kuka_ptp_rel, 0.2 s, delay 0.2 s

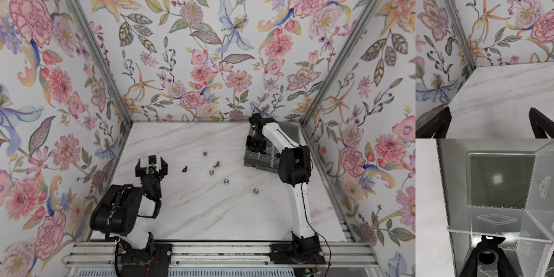R joints 13 140 124 -67 -2 27, 490 -189 47, 11 6 -99, -24 -97 -8, 22. L joints -7 91 11 77 -23 12, 361 329 143, 96 29 -5, 27 -94 -23, 95. Camera -126 57 890, 64 0 -77, 0 -100 0

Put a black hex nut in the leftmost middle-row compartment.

R: PTP_REL {A1 0.01, A2 -0.07, A3 -0.12, A4 0.10, A5 0.13, A6 0.08}
R: GRIP(0.0)
